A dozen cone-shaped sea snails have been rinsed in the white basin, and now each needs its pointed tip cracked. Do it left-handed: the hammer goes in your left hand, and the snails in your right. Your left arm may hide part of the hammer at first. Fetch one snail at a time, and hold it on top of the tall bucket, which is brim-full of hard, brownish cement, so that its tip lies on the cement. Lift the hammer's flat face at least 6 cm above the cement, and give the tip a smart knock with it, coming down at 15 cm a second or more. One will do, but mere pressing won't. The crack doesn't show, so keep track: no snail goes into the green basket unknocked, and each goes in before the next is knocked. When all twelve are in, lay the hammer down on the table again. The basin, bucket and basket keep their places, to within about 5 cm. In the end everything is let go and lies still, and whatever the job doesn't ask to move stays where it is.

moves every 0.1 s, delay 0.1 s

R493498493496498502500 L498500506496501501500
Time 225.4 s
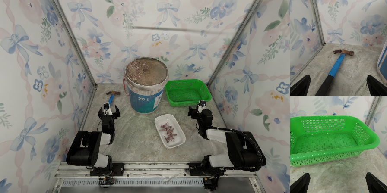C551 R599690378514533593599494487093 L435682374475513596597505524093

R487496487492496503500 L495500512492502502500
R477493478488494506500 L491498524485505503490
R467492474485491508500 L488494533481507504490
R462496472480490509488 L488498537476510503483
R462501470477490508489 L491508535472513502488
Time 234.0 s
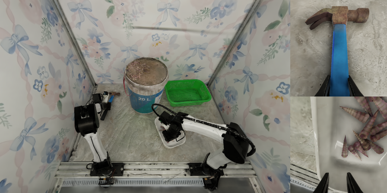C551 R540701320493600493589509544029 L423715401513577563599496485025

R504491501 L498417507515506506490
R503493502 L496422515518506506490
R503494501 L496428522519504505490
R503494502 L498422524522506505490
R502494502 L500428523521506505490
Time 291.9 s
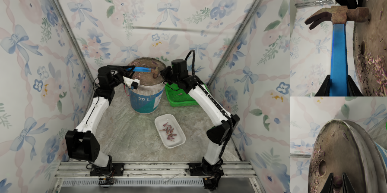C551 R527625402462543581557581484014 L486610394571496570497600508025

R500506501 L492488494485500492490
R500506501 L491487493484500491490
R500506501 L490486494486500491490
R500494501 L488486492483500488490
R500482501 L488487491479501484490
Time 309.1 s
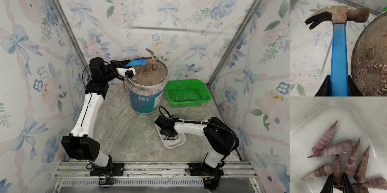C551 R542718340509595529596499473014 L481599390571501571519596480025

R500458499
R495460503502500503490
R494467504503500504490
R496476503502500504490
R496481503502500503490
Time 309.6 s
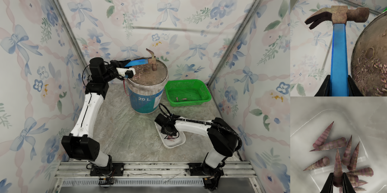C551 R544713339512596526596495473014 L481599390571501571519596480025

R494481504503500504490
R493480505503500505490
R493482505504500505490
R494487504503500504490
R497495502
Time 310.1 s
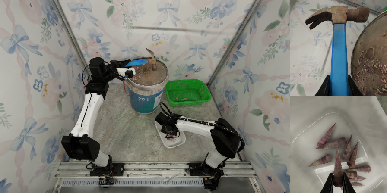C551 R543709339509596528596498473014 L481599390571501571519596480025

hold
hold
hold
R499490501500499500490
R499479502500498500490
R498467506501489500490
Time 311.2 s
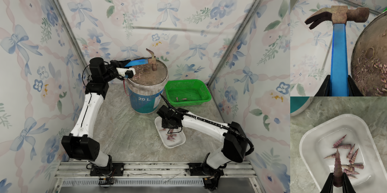C551 R540691344501594534600501494014 L481599390571501571519596480025

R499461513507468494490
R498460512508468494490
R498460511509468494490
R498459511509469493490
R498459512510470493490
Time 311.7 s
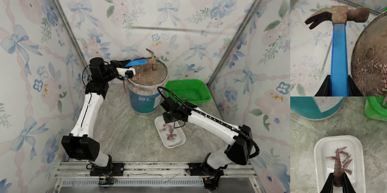C551 R539674350492590542595494532014 L481599390571501571519596480025

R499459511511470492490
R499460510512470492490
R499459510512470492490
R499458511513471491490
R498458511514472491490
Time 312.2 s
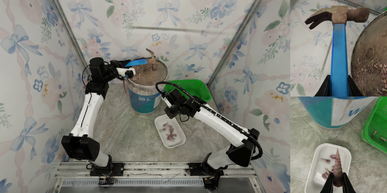C551 R539659354484585550578480559014 L481599390571501571519596480025

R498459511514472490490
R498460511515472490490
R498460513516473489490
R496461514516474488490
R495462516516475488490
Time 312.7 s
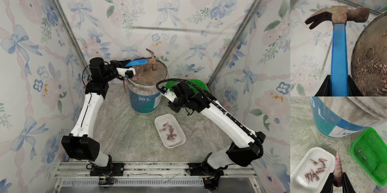C551 R539643358477578559554460574014 L481599390571501571519596480025

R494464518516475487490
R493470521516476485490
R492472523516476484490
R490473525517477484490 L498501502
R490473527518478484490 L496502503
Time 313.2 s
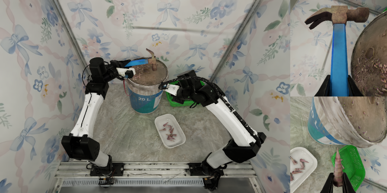C551 R538629364472569566530441575014 L481599390571501571519596480025

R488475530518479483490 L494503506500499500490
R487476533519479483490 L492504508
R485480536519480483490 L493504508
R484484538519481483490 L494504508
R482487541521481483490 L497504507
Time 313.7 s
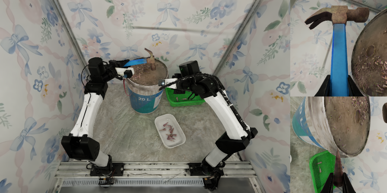C551 R536620374469562572500424565014 L479599391570501572519596480025

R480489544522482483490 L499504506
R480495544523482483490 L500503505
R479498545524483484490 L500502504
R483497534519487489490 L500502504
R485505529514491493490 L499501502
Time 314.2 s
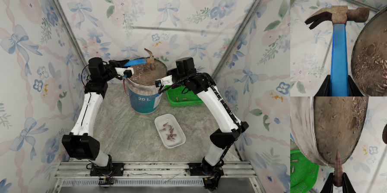C551 R532620388467553578469416544014 L479601393570501571519596480025

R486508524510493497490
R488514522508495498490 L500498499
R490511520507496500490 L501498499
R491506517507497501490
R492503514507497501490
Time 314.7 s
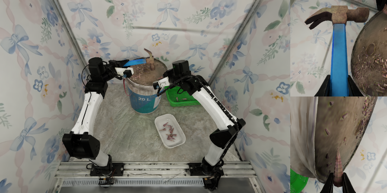C551 R530625393466550579463415538014 L478601393570501571519596480025

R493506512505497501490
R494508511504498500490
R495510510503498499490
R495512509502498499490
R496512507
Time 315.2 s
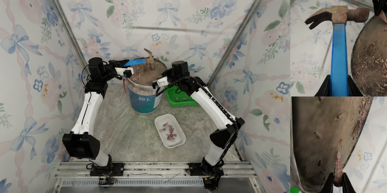C551 R528625396464545581465413533014 L478601393570501571519596480025

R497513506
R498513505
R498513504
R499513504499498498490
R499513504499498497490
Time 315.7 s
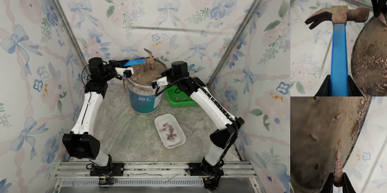C551 R528625396463544582465412531014 L478601393570501571519596480025

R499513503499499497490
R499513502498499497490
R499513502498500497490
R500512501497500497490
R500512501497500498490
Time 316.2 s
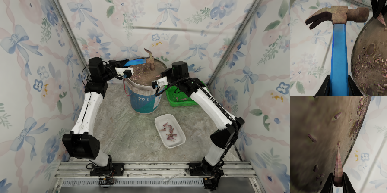C551 R527625397462542582464411529014 L478601393570501571519596480025

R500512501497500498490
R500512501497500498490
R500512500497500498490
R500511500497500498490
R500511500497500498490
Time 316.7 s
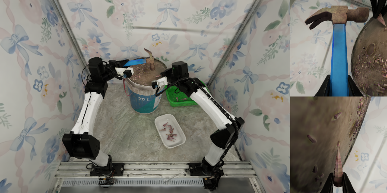C551 R527625397462542583465411529014 L478601393570501571519596480025

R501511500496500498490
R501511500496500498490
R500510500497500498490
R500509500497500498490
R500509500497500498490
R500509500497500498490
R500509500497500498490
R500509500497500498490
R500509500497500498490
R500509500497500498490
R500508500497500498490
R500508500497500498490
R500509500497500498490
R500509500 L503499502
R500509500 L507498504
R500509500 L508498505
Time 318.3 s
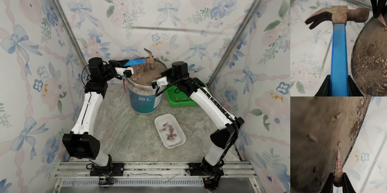C551 R527625397462542582464411529014 L478600393570501571519596480025

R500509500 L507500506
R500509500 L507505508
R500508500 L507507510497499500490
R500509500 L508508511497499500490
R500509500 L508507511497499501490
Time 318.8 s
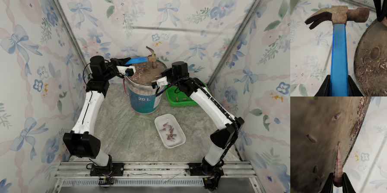C551 R527625397462542582464411529014 L482598394570500571519597482025

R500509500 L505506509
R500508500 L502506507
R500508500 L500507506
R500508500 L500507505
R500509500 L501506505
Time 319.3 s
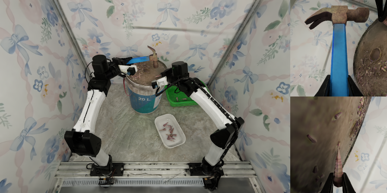C551 R527625397462542582464411529014 L483598395570501571519596481025

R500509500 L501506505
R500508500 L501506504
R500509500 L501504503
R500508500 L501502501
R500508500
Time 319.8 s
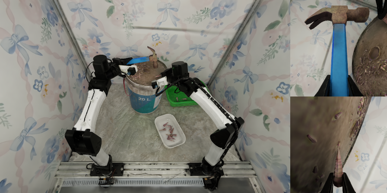C551 R527625397462542582464411529014 L483600396569502572518596480025

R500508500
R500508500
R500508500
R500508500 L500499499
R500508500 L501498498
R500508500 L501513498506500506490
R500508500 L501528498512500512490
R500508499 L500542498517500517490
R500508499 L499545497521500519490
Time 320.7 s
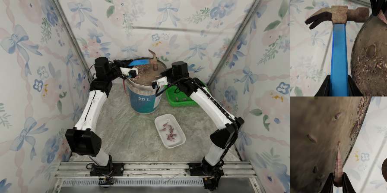C551 R527625397462542582464411529014 L483606397570504572512598483025

R500508500 L498534495526500520490
R500508499 L499528492529501522490
R500508499 L499517496514500514490
R500508499 L500506501499500506490
R500508500 L499496504487499499490
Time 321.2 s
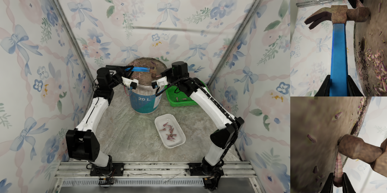C551 R527625397462542582464411529014 L483611394570494571496599512025

R500508500 L495487502482500493490
R500508499 L491480498482500489490
R500508499 L489480494483500488490
R500508499 L489486495485500489490
R500503499 L490494497485500490490
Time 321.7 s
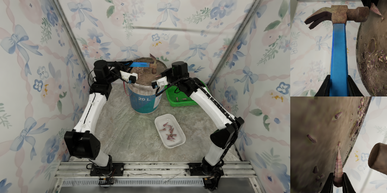C551 R527625397462542582464411529014 L482602394570498571502600500025

R500499499 L492500498486500490490
R500495499 L493502499487500491490
R500493499 L494501499489500492490
R500490499 L494498498490500493490
R500487499 L494496498491500493490
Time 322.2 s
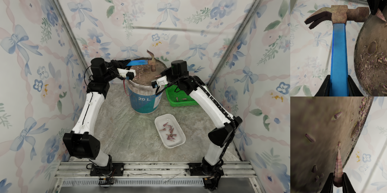C551 R527625398463546581462413532014 L480600393569501572512598488025

R501485499 L494497498492500493490
R501484499 L494499499493501494490
R501484498503500502490 L495502499494500495490
R501484498504500502490 L496501499495500496490
R501484499504500502490 L497501500496500497490
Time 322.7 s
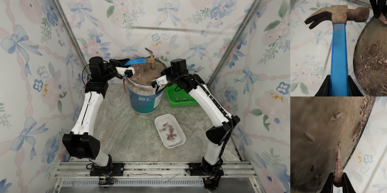C551 R527625398464548580461414534014 L479599393570501572517597483025

R501484499504500502490 L497501500497500498490
R500484498504500502490 L497501500497500498490
R500484498504500502490 L497501500497500498490
R500484499504500502490 L497501499
R500484498504500502490 L498500499
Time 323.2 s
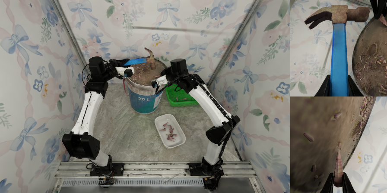C551 R527625398464548580461415534014 L479599393569501572519596481025

R500486498503500502490
R500486498503500503490
R501486499504500503490
R500487500504500503490
R500487500504500503490
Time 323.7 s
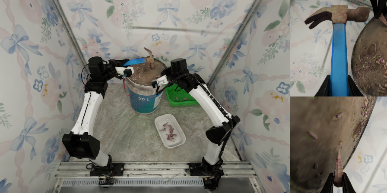C551 R527625397464549579460415535014 L479600393570502572519596479025

R500487500504500503490
R500487500504500503490
R500487500504500503490
R500488500504500503490
R500488500504500503490
R500488500503501503490
R500489500503501502490
R500491500502501502490
R500492500
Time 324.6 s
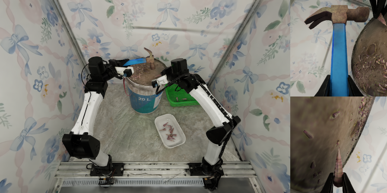C551 R527624397464548580461414533014 L479600393570502572519596479025

R501493500
R500493500
R501494500
R500497500
hold
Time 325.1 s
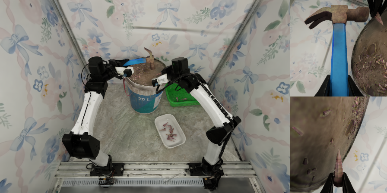C551 R527621397463545581463413531014 L479600393570502572519596479025

R500504500
R500504500
R500504500
R500504500
R500504500
R500504500
R500503500
R500503500
R505498498
R510492496499501499490
R524487494497504501490
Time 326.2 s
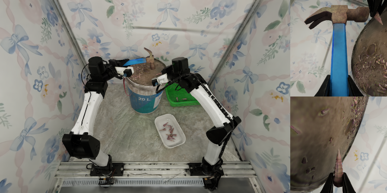C551 R528621397463546581463413532014 L479600393570502572519596479025

R535482493496507503490
R544483493494510504490
R546489492492511505490
R545495492491512506490
R545506493489513507490
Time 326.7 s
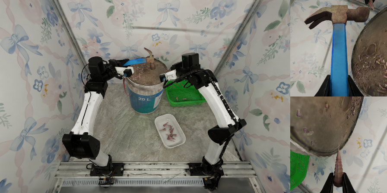C551 R543615397472548583471413540014 L479600393570502572519596480025

R543513495488514508490
R539521497488513509490
R535529499488513509490
R532534501488512509490
R527536505490512510490
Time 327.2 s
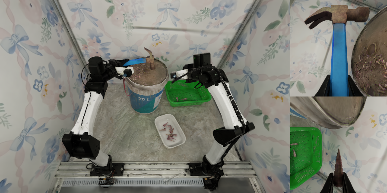C551 R563622397486558581490418557014 L479600393570502572519596480025

R523536507491511511490
R519535509493511511490
R515533512495511511490
R513533514495511512490
R512534514496510512490
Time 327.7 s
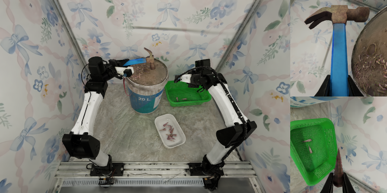C551 R573639399494567574508427567014 L479600393570502572519596480025

R510535516496510512490
R507540518495509511490
R504540519494509511490
R502546523493509511490
R502554524491509511490
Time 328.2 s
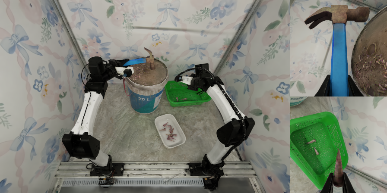C551 R578650404496570571526432569014 L479600393570502572519596480025

R502558523491509510490
R501556522491509510490
R500554522492509510490
R499553523492509511490
R499554523492509511490
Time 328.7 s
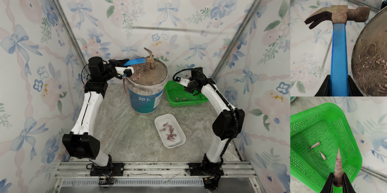C551 R580667410498576565540441570014 L479600393570502572519596480025

R498554523491509510490
R498551523492509510490
R496547525493509510490
R496544525494509510490
R497544525494509510490
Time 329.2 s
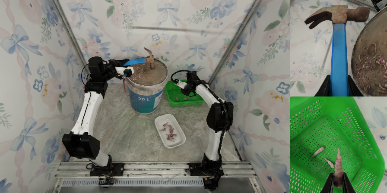C551 R580686418498583556554454570014 L479600393570502572519596480025

R497547523493509510490
R497550521492509510490
R497551520491510509490
R497553515492507507490
R497555510493504505490
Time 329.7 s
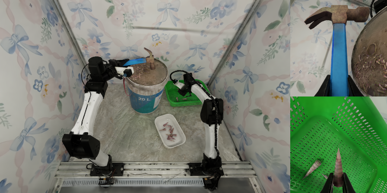C551 R580702428497586552568464564014 L479600393570502572519596480025

R497549503495502504490
R497540503497500503490
R498528502498500503490
R498523500498499502490
R498523498497499502517
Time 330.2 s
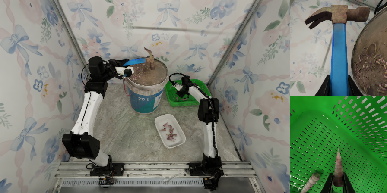C551 R580710430497586551570466563014 L479600393570501572519596480025

R498524496496499502517
R498523495495499502514
R498523495495499502500
R499522494495499501500
R499516495496499501500
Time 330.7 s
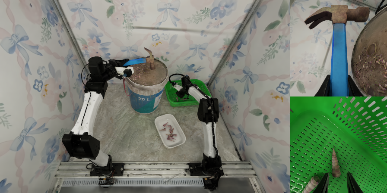C551 R580713430496587550570467563030 L479600393570501572519596480025

R499496496
R499477498
R499453489498497500500
R498431481496494500500
R497415468496491500500
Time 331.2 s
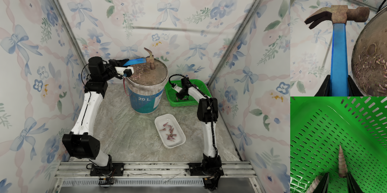C551 R579714427494590543570473566030 L479600393570501572519596480025

R497424473499492500500
R496422463498491499500
R494431453497489499500
R491435440494487499500
R493448451496489500500
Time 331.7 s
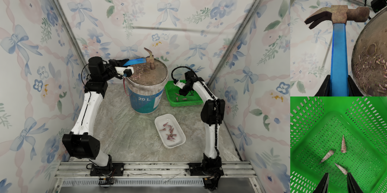C551 R579691415490592538564477573030 L479600393570501572519596480025

R491457454496489500500
R488469455496489500500
R486476449494489499500
R482474446495487500500
R479470448498486500500
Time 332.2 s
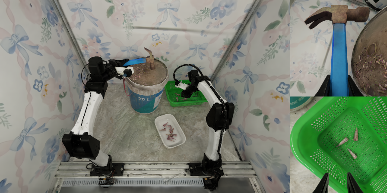C551 R576683399486594530557483580030 L479600393570501572519596480025

R479471448498486501500
R477478448498485501500
R475485449497484501500
R474490449497484501500
R473494452497483501500
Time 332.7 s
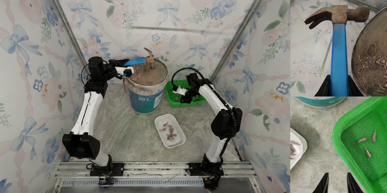C551 R569679384481595524546487588030 L479600393570501572519596480025

R473497454498482501500
R473498456499482501500
R472501459499482502500
R470502462500482502500
R470503465500482503500
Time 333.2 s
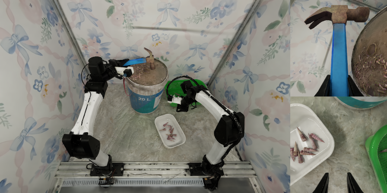C551 R559684367477596513529494596030 L479600393570501572519596480025

R470506465500481503500
R471507466500481503500
R472508467500481503500
R473507470501482503500
R477505474501484503500
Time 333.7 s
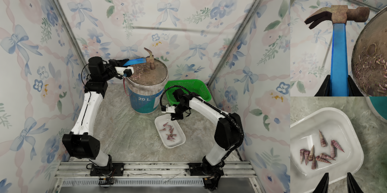C551 R548693355474597502508500600030 L479600393570501572519596480025

R481502479501486503500
R484499483502488504500
R487499485501489503500
R489499485501490502500
R492496488501492502500
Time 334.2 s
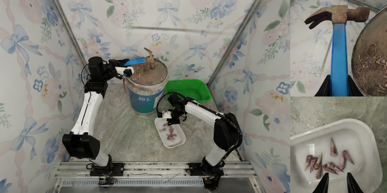C551 R542698348472596497495501600030 L479600393570501572519596480025

R493497489501493502500
R495498489500494501500
R494499489500494501500
R494500489500493501500
R495501489499494501500
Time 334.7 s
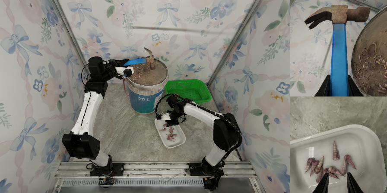C551 R540699347471596497491501600030 L479600393570501572519596480025

R496500490499494501500
R497498491499495501500
R498498491499495500500
R498498491499496500500
R499498491499496500500
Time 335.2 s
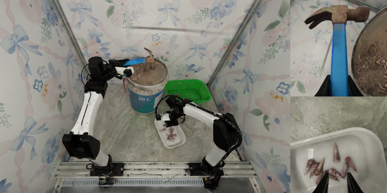C551 R539700346470595497490500599030 L479599393570501572519596480025

R499498491499496500500
R499497492499497500500
R500496494
R501496496
R501496498
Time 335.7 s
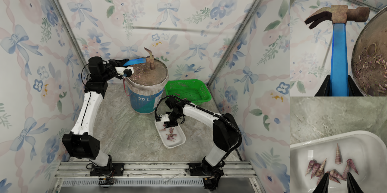C551 R538700345471595495487501599030 L479599393570501572519596480025

R501496499
R501496500
R500496500
R500497501
hold
